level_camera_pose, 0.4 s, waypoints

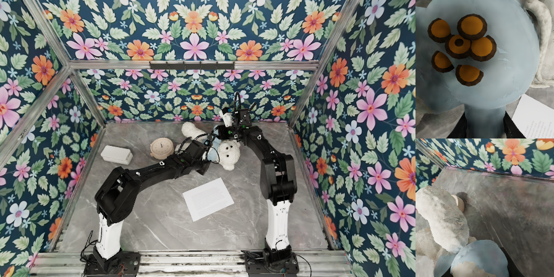R 49 772 638, -67 58 47, 74 47 47, 37. L -8 840 504, 38 76 52, 81 0 -59, 33. Camera 935, 1 79 61, 100 -1 0
R512693409433558547574547547037 L498710376538576552581500441033

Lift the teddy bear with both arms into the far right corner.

R525694411439559552579548538000 L507710379545577546573498432069
